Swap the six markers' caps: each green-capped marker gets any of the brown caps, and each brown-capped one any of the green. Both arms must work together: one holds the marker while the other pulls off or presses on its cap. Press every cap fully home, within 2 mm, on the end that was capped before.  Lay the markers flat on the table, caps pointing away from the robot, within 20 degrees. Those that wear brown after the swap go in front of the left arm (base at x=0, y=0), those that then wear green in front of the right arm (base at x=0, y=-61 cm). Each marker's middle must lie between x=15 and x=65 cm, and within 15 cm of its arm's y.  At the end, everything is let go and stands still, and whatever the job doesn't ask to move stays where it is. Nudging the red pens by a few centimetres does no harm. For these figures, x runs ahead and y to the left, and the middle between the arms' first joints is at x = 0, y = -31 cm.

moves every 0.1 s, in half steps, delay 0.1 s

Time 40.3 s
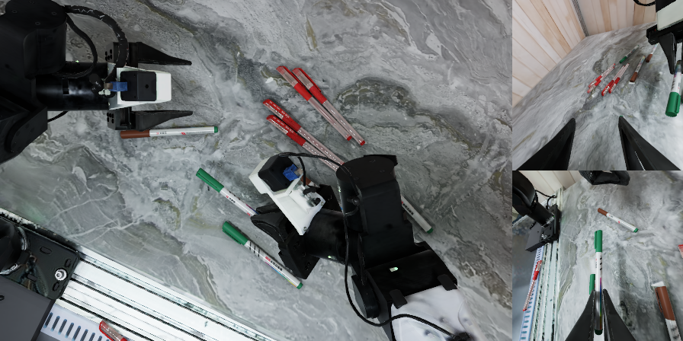C582 R503675260426564522557542571009 L482665300591541506493531405055

R534466473468518537492 L532516425499558518494
R534466473470518534492 L530516425497558517500
R530466474474516534492 L530512425497558517494
R530466476475516531492 L527512426497556517500
R513462485487508527492 L526510422497556517494
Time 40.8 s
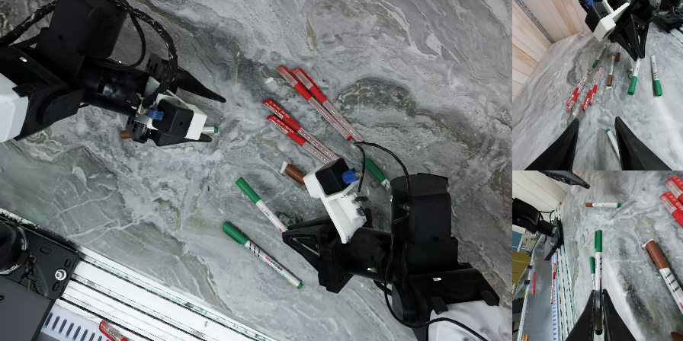C582 R513677255422559520561564547009 L490667289583551478458532415046

R501460494496502521492 L524508424497556517500
R489458498505496517492 L523510426497554517494
R490460502509496515492 L519512429497552519500
R491460504511496514492 L506512446495536515500
R491462506510496512492 L501518453492522514500
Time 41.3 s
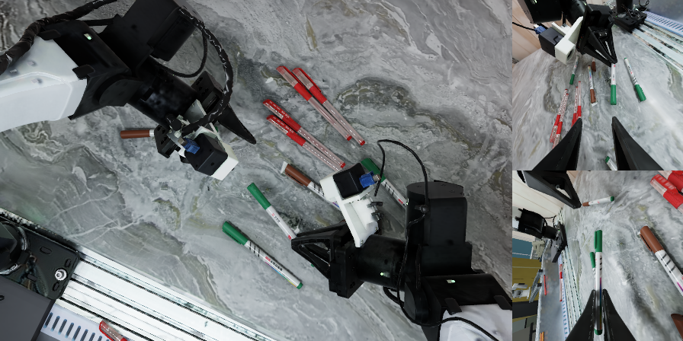C582 R514676253420556519559569542009 L499667278568558455431532435039

R493466505510496510492 L500520457492510510500
R495478505505498507492 L507520460491506508500
R499488504 L505520464491502508500
R499494506 L505520475491500508500
R501496506 L504520479491498508500
